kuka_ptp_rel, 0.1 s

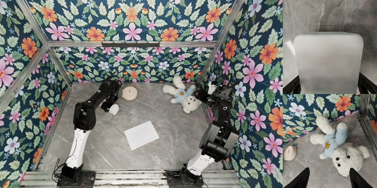R joints -29 100 80 -25 -36 6, 454 -448 208, 77 23 -59, -11 -87 -48, 71. L joints -19 144 127 -72 -13 -82, 475 183 34, 8 20 -98, 89 -45 -2, 91. Camera -99 -50 935, 61 -1 -79, -1 -100 1

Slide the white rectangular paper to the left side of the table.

R: GRIP(71.9)
L: PTP_REL {A1 -0.13, A2 0.16, A3 3.22, A4 -3.03, A5 0.00, A6 -0.14}
L: GRIP(92.4)
